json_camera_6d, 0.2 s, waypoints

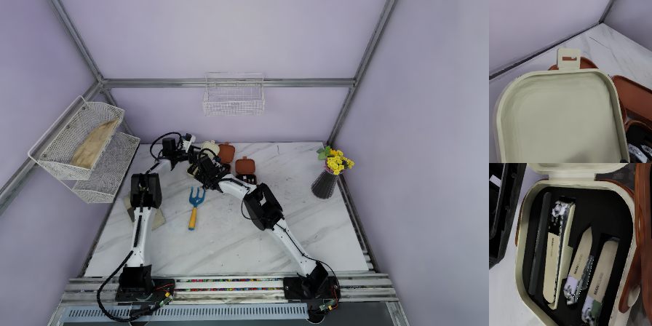R -223 64 1046, -52 -3 86, 70 56 44, 0. L -222 -56 1117, 91 -15 38, 41 41 -82, 68. Camera 883, 0 -63 -78
{"right": {"position": [-0.223, 0.064, 1.046], "rotation": [0.488, -0.830, 0.270, 0.703, 0.558, 0.442], "gripper": 0.000}, "left": {"position": [-0.222, -0.056, 1.117], "rotation": [0.031, -0.900, -0.434, 0.406, 0.408, -0.818], "gripper": 0.068}}

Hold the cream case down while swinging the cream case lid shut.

{"right": {"position": [-0.222, 0.069, 1.049], "rotation": [0.487, -0.830, 0.271, 0.712, 0.557, 0.428], "gripper": 0.000}, "left": {"position": [-0.228, -0.073, 1.077], "rotation": [0.217, -0.770, -0.600, 0.423, 0.628, -0.653], "gripper": 0.068}}
